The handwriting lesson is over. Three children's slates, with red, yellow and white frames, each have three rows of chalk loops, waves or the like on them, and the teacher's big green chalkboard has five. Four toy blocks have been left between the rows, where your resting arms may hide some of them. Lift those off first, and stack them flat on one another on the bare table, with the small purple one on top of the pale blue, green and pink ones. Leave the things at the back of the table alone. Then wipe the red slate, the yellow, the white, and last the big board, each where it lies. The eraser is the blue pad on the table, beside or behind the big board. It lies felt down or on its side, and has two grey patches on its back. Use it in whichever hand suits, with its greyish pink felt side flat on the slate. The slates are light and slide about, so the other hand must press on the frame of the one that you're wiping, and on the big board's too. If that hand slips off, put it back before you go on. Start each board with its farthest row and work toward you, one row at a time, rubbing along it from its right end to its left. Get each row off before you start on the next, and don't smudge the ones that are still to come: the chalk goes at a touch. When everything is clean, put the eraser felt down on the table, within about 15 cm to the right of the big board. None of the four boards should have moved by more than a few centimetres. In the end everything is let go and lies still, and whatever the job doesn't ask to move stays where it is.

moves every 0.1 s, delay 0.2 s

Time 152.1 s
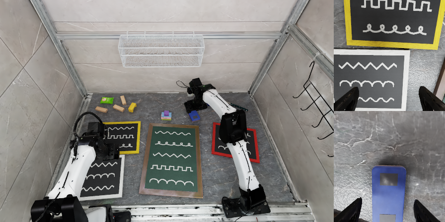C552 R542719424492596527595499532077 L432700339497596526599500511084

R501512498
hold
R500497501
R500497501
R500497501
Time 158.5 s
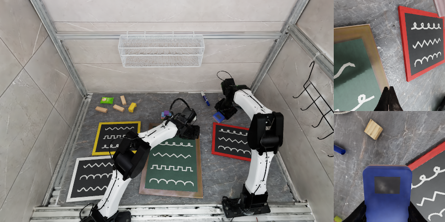C552 R582704403504598521560514421053 L544710372558579520580449469000

R520504490498515497490 L543492510505506489500
R521504489497516497490 L545495511505506489500
R524505487497518497490 L551498515506506488500
R520505489497514497490 L541497510505505490500
R522505487497515497490 L531508504504504492500
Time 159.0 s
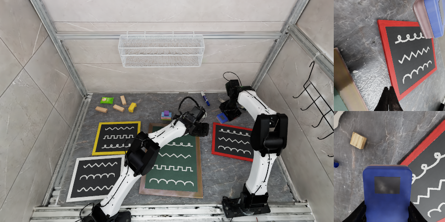C552 R588704400507598519543514411053 L561712379566572520573444462000

R523504487497517497490 L524515503504504492500
R524505486497518497490 L523516506505503492500
R529504484497522497490 L519509506505503492500
R532505481497524497490 L517498504505503493500
R534508480497526497490 L516486503506503493500
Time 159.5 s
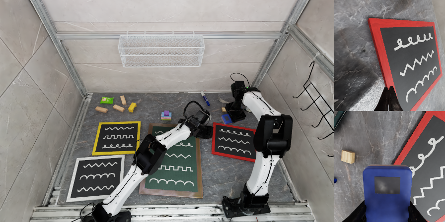C552 R595704397510598517524514404053 L566724379567572518572442462000

R532510481497525497490 L516482503506503493500
R526510485497521496490 L515484502505503493500
R520512489498517496490 L514484502505503493500
R517513491499513496490 L512486502504503494500
R516513492499511496490 L509489501503502496500
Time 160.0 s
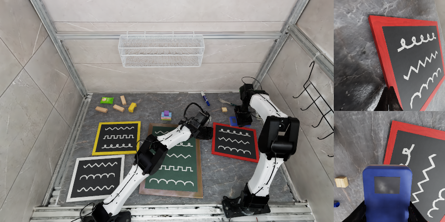C552 R604705391514598512496513401054 L568723380570569519570441460000

R515512493499510496490 L505492502502501498500
R514510495499509496490 L502496502
R513510495499508496490
R514510495499507496490 L498504499
R514510494499507496490 L498505499
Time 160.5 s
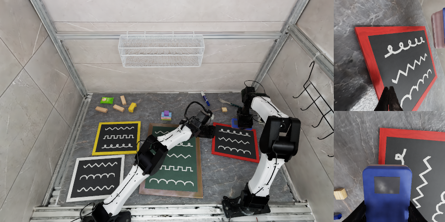C552 R607709390515598511485514402054 L570719380573566520567439457000

R512508495499505496490 L498505499
R510506496498504496490 L498505499
R508504497498502496490 L498505499
R507504496498502496490 L498505499
R507504496498501496490 L498504499
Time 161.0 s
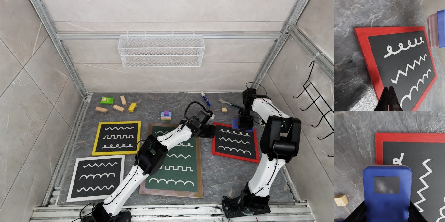C552 R609710389516598511481514403054 L570719380573566520567439457000

R507504496498501496490 L498505499
R506504496497501497490 L498505499
R504504497 L498505499
R503504497 L498504499
R501504498 L499503500
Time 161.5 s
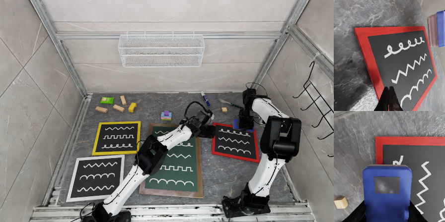C552 R610710389519598511480515403054 L570719380573566520567439457000

R500504498 L499502500
R500504498
R499503499
R499503499
R499503500
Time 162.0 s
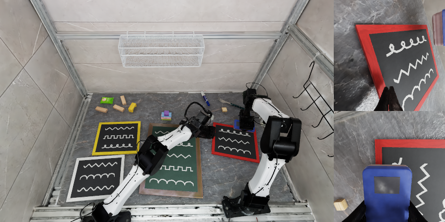C552 R611710388520598510480514403054 L570720380572566520567439457000

R499503501
R500503501
R500501501
R500500502
R500499502
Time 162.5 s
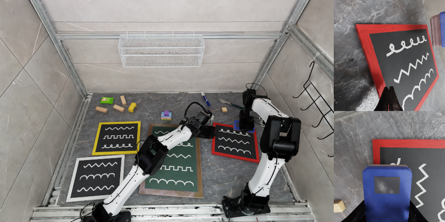C552 R611711388519598508480512403055 L570720380572566519567439457000

R500499502 L500498501
R500498502 L500498501
R500498502 L500498501
L500498501
L500498501
L500498501
L500498501
R501506498499500501490 L500502500
